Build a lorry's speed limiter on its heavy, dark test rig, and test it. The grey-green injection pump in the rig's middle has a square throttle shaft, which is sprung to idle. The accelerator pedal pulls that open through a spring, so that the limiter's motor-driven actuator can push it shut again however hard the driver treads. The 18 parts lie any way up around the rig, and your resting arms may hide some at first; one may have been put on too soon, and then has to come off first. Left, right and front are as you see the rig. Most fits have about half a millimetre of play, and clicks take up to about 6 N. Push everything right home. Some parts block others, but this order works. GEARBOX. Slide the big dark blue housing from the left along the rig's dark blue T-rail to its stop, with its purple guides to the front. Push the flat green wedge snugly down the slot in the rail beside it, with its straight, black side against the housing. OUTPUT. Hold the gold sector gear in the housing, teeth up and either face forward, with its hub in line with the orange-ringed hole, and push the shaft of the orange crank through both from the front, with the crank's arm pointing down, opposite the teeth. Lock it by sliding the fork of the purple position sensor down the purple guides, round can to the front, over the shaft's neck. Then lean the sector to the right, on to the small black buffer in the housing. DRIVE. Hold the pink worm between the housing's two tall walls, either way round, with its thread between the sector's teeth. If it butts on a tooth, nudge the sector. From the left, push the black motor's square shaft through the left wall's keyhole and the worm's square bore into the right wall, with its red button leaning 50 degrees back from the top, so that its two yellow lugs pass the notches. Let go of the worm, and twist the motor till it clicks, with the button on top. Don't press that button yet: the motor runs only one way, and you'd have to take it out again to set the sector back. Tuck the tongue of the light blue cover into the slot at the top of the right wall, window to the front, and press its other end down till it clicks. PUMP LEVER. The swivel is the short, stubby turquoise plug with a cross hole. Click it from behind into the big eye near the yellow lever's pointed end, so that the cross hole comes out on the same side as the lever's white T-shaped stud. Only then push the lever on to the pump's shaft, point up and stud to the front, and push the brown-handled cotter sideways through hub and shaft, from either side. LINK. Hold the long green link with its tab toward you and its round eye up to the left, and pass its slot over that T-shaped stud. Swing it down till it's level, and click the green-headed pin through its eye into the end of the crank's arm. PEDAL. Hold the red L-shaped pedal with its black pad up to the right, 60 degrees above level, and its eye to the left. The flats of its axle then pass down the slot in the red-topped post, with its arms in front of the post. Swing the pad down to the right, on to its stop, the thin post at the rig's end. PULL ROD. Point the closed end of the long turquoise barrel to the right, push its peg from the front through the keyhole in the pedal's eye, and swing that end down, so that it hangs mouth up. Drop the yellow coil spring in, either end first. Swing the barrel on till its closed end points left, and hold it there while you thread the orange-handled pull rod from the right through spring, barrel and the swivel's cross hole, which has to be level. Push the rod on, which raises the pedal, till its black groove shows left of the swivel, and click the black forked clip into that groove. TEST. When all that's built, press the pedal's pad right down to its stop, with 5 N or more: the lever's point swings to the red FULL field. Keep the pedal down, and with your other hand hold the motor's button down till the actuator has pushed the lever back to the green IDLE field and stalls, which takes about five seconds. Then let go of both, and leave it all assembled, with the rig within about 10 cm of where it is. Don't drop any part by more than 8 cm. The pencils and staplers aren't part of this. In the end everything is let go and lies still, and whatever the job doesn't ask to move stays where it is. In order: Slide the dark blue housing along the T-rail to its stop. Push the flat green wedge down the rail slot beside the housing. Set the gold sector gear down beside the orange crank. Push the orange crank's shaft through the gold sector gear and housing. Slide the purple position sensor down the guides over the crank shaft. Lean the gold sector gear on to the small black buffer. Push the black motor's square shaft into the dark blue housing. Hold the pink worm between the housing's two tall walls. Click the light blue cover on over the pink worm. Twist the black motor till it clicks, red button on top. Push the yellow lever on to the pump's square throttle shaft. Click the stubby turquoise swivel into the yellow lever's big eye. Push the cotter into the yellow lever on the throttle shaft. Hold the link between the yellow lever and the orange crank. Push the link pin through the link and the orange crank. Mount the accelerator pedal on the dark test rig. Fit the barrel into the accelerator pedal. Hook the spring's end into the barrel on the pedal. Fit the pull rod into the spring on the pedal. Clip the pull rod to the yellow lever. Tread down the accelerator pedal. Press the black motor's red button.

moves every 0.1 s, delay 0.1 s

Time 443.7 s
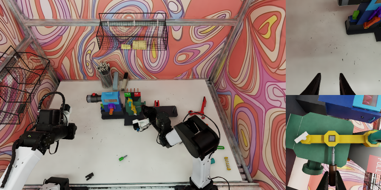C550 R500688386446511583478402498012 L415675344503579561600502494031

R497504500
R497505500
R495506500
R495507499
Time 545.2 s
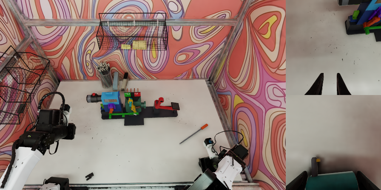C550 R583716317491593537598501522082 L415675344503579561600501494022

hold
hold
hold
hold
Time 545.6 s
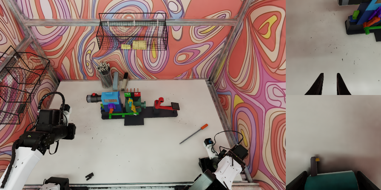C550 R583717317492593536598500522082 L415675344503579561600501494022

R499501498498497500500
R499501496497494499500
R500501495495492499500
R501500494494491499500
R502498496495492499500
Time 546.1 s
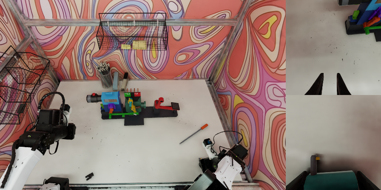C550 R584717317492593535596498527081 L415675344503579561600501494022

R503497497496494499500
R503497498497496499500
R502498498497498500500
R502498498
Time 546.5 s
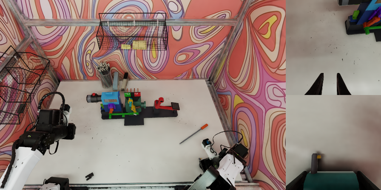C550 R584717316490594532594499533081 L415675344503579561600501494022

R502498498
R502497499
R502497501
R501498501
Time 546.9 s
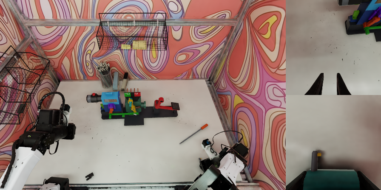C550 R584717315490595529594500534081 L415675344503579561600501494022

R501498502
hold
hold
R500500501501500500472
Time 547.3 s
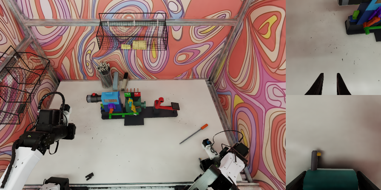C550 R584717315490595529594500534081 L415675344503579561600501494022

R500500501501500500472
R500500501501500500486
R500500501501500500488
R500500501501500500488
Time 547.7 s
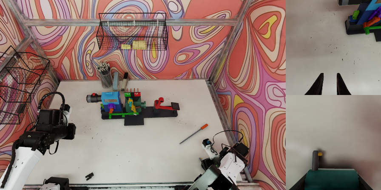C550 R584717316490595529594500534067 L415675344503579561600501494022

R499500501501500500488
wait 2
R498500500500500501490
R497500499
R496497498499501502490
R495493498498501503490
R495486500498502503490
R497479504498502502490
R498475508
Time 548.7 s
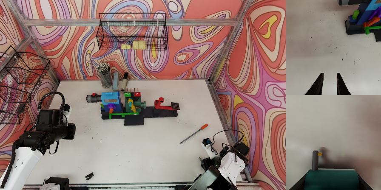C550 R583714316489595529594501534067 L415675344503579561600501494022

R498475508
R499478508499502501490
R501481509500501500490
R500488505
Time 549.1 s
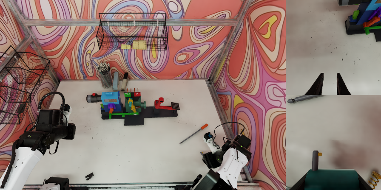C550 R584706320489595530594499535067 L415675344503579561600501494022

R500494502
R499498499
hold
hold
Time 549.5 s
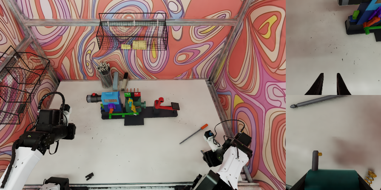C550 R584704321490595531594499535067 L415675344503579561600501494022

hold
hold
hold
hold
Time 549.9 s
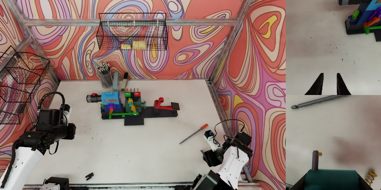C550 R584704321489595531594500534067 L415675344503579561600501494022

hold
hold
R502497506498503498490
R503494513497507497490
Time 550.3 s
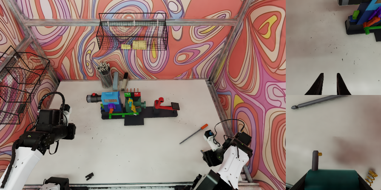C550 R584704321489595530594500533067 L415675344503579561600501494022

R502489525497509496490
R501487531498511496490
R498484539500512495490
R496482542502513495490
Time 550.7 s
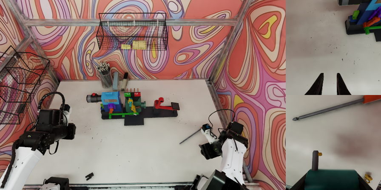C550 R582701328492596526595499531067 L415675344503579561600501494022

R491481544504514496490
R487480545505515496490
R481480546507515497490
R476480547508514498490
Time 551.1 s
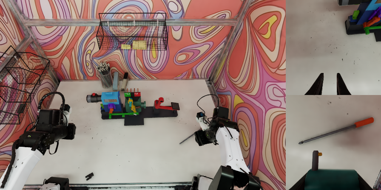C550 R577695340497596527596496526067 L415675344503579561600501494022

R471479546510515499490
R466478546511515500490
R459477543512515502490
R455476542513515504490
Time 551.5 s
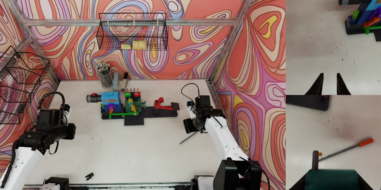C550 R562689355500594534598494519067 L415675344503579561600501494022

R450476538514514506490
R446476535514513507490
R450479530513511507490
R455481528511509507490
